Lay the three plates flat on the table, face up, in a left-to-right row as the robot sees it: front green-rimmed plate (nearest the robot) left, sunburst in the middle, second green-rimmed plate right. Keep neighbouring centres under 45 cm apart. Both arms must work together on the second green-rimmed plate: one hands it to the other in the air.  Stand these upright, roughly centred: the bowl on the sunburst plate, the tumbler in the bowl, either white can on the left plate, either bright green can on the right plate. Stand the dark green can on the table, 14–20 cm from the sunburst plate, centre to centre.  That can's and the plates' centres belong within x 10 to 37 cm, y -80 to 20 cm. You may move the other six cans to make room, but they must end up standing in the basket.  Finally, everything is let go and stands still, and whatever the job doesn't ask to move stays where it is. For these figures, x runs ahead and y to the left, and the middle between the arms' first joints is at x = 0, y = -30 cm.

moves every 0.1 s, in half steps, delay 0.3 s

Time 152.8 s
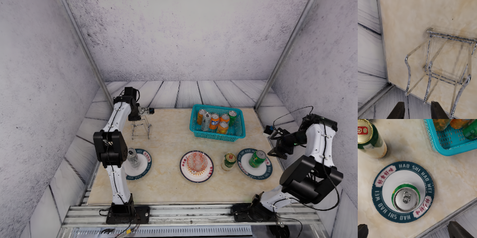C549 R616667354466590528548491587088 L434678416495589545508546411029

L495520503503508495500
L500512500502506494500
L502512494499504496500
L502508492497502495500
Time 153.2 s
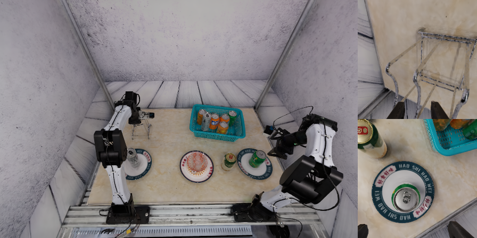C549 R616667354466590528548491587088 L433683416496589545503545411029

L501518496497502495500
L502528501497502495500
L500540506
L499550512
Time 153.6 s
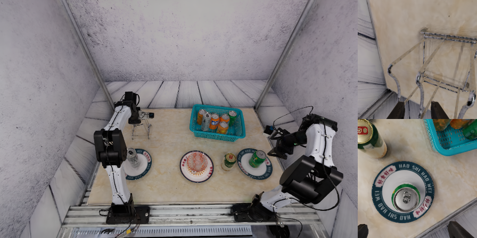C549 R616667354466590528548491587088 L433684416497589546502546411029

L499550512
L497544510
L499530504
L498520499
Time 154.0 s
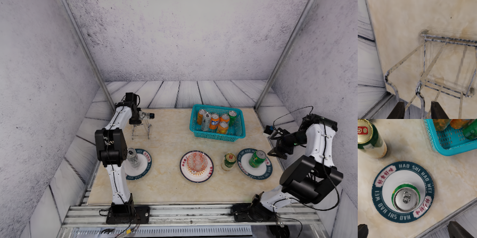C549 R616667354466590528548491587088 L433688418498589546502546411029

L499514496
L500516494
L498516491
L498516491
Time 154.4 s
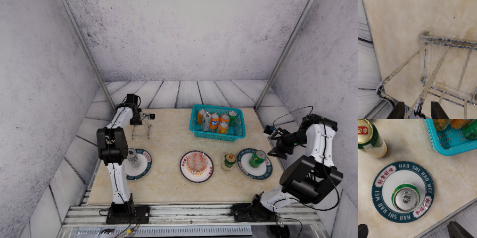C549 R616667354466590528548491587088 L433690420498588547502547412029

L500514494
L499508496
L502504499499500498472
L501504498498500499472
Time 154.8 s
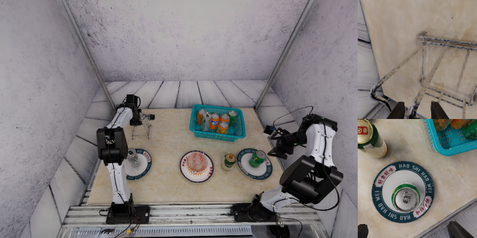C549 R616667354466590528548491587088 L433691419498589546502546411029

L500500500500500500489
hold
hold
hold
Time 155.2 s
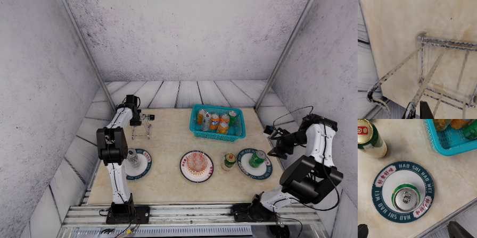C549 R616667354466590528548491587088 L433692419499589545502545411004

L495494503498498499497
L492488508498496499497
L485488519498492499497
L479488525500488500497
L476490529502486501497
L474492526502484501497
L478498519500486500497
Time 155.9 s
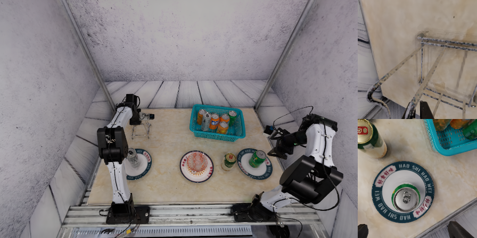C549 R616667354466590528548491587088 L432691421499590545504545411004

L482506512499490502497
L488506505499492502497
L489506503499494502497
L489506503499494502497
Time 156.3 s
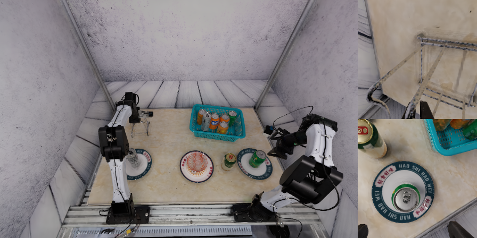C549 R616667354466590528548491587088 L430691424498589545508545411004

L489506503499494502497
L491506504499494502497
L491506504499494502497
L491506502499494502524
L491506502499496502524
L494502500499496502518
L498490499
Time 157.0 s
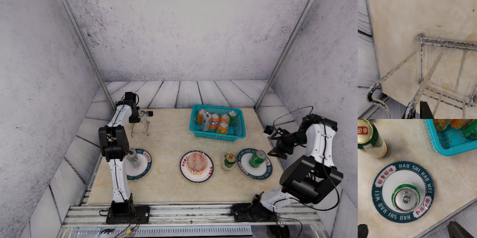C549 R616667354466590528548491587088 L429692425497589545509545411009

L503470495
L507458489
L508440479
L510418472
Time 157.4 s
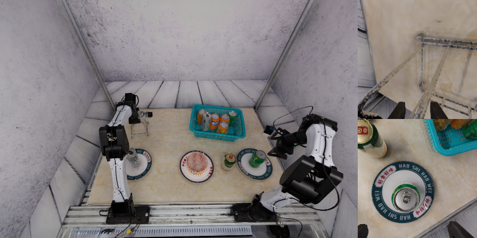C549 R616667354466590528548491587088 L427694425495590543511543411027

L511390468506502500500
L511368466510502501500
L510364472512504501500
L510376472510504501500
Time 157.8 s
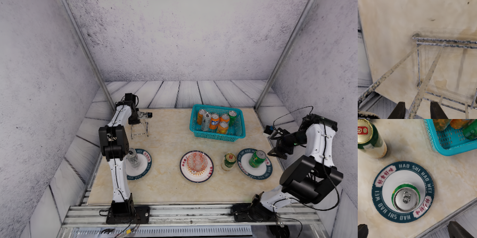C549 R616667354466590528548491587088 L428692421495592540511540409027

L509402473506504502500
L509424473
L508444477
L509452482
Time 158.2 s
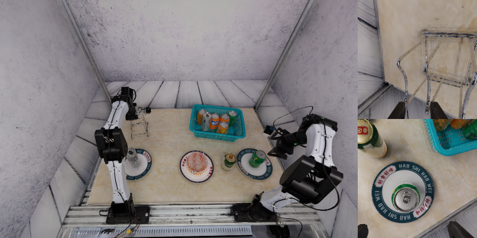C549 R616667354466590528548491587088 L428678420495590543511544411027

L507458488506504500500
L508456492508504500500
L508456494508504500500
L508456494510504501500
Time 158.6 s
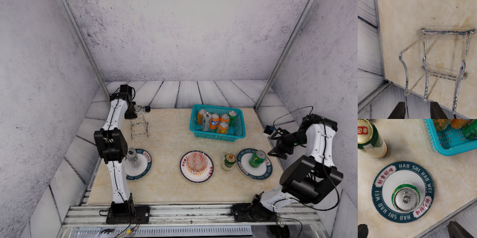C549 R616667354466590528548491587088 L428676417495591541512541410027

L507458496510504501500
L507466498508504500500
L504486499
L503506503
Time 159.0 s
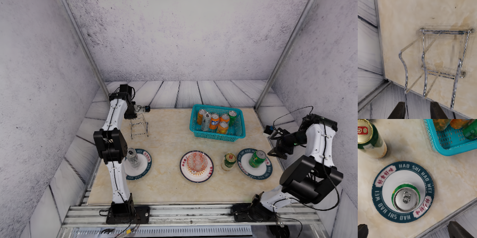C549 R616667354466590528548491587088 L428672417495590543511543411027

L503514503
L503514503
L503512503
L501512502
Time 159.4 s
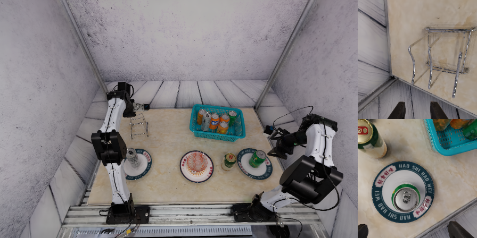C549 R616667354466590528548491587088 L428669416495589546510546412027

L501512502
L501512502
L501512502
L499512502
L499510502
L499508502
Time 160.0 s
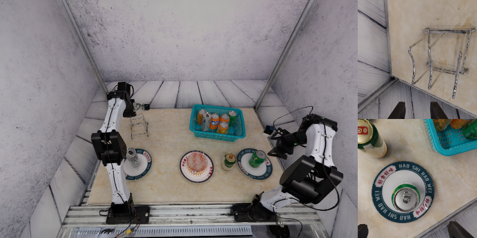C549 R616667354466590528548491587088 L428669416495589546510546412027

L499506502
hold
hold
hold
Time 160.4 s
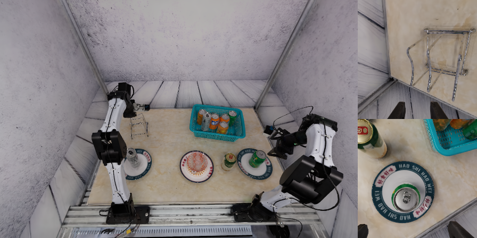C549 R616667354466590528548491587088 L428670417495589545510545411027

hold
hold
hold
hold
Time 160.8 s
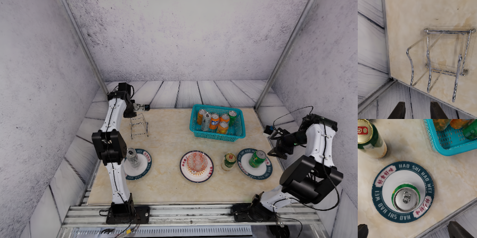C549 R616667354466590528548491587088 L428670417495589545510545411027

hold
hold
hold
hold
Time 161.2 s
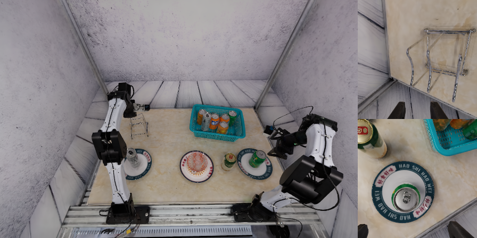C549 R616667354466590528548491587088 L428670417495589545510545411027

hold
hold
hold
hold
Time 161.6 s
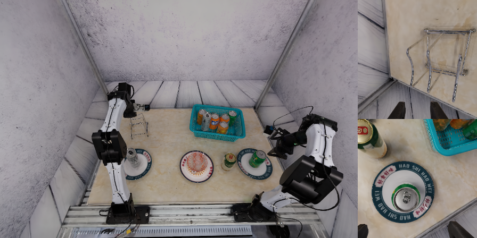C549 R616667354466590528548491587088 L428670417495589545510545411027

done
